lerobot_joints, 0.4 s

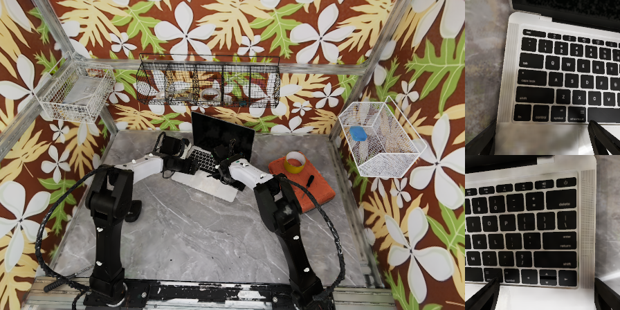R joints 32 131 101 -42 12 55, 444 -57 20, 35 -3 -93, -39 -91 -12, 94. L joints -15 127 88 -18 8 -3, 513 146 21, 48 -27 -84, -29 -95 14, 94. Camera -88 -75 888, 61 1 -79, 3 -100 0
{"right_j1.pos": 32.5, "right_j2.pos": 131.3, "right_j3.pos": 100.8, "right_j4.pos": -41.8, "right_j5.pos": 11.7, "right_j6.pos": 55.1, "right_grip.pos": 100, "left_j1.pos": -14.9, "left_j2.pos": 127.3, "left_j3.pos": 88.2, "left_j4.pos": -17.8, "left_j5.pos": 7.8, "left_j6.pos": -3.4, "left_grip.pos": 100}

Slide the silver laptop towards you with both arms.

{"right_j1.pos": 34.4, "right_j2.pos": 128.1, "right_j3.pos": 97.9, "right_j4.pos": -39.0, "right_j5.pos": 6.6, "right_j6.pos": 54.6, "right_grip.pos": 99, "left_j1.pos": -17.2, "left_j2.pos": 123.1, "left_j3.pos": 83.1, "left_j4.pos": -19.5, "left_j5.pos": 11.7, "left_j6.pos": -6.0, "left_grip.pos": 100}
